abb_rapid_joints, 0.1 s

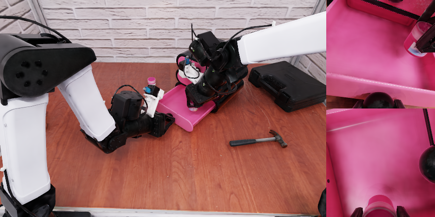R joints 34 106 74 -33 -1 -2, 358 -56 81, 33 25 -91, 59 -80 0, 33. L joints -35 112 29 59 12 -14, 325 33 33, 61 -68 -42, -60 -73 31, 30. Camera -128 33 502, 73 2 -68, 2 -100 -1
T_ROB_R: MoveAbsJ [34.1,105.7,74.5,-33.4,-1.0,-1.9], vmax, fine, tool0;
T_ROB_R: g_MoveTo 33.1;
T_ROB_L: MoveAbsJ [-34.5,111.9,28.5,58.5,12.0,-13.7], vmax, fine, tool0;
T_ROB_L: g_MoveTo 29.7;

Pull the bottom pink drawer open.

T_ROB_R: MoveAbsJ [34.3,107.3,75.4,-31.3,-0.9,-1.7], vmax, fine, tool0;
T_ROB_R: g_MoveTo 22.8;
T_ROB_L: MoveAbsJ [-34.1,112.8,28.1,61.3,12.1,-14.0], vmax, fine, tool0;
T_ROB_L: g_MoveTo 18.8;
